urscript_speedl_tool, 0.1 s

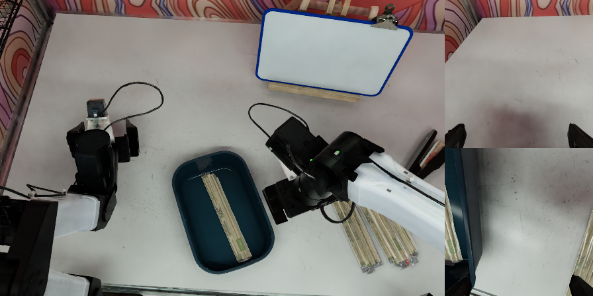R 152 729 223, -6 100 8, 93 2 37, 90. L -247 764 402, -18 42 89, 98 11 15, 91. Camera 838, 1 91 42, 100 -1 0

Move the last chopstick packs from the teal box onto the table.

speedl(in_tool([0.045, -0.140, -0.006, -0.04, 0.00, -0.01]), a=5) # right
rq_move(0) # right
speedl(in_tool([0.000, 0.000, 0.000, 0.00, 0.00, 0.00]), a=5) # left
rq_move(0) # left
